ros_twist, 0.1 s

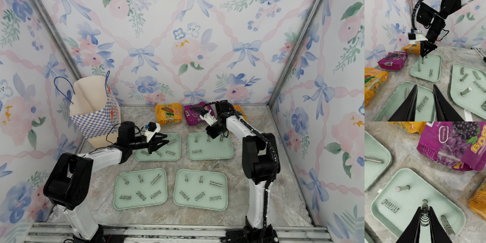R 486 -192 79, 37 31 -88, 63 -78 -1, 16. L 399 34 159, 28 -93 -25, -95 -30 1, 30. Camera -103 -56 878, 64 1 -76, -3 -100 -3

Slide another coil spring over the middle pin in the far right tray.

right_twist: {linear: {x: 0.002, y: 0.003, z: -0.025}, angular: {x: 0.00, y: 0.00, z: 0.00}}
right_gripper: {position: 0.000}
left_twist: {linear: {x: 0.000, y: 0.000, z: 0.000}, angular: {x: 0.00, y: 0.00, z: 0.00}}
left_gripper: {position: 0.031}
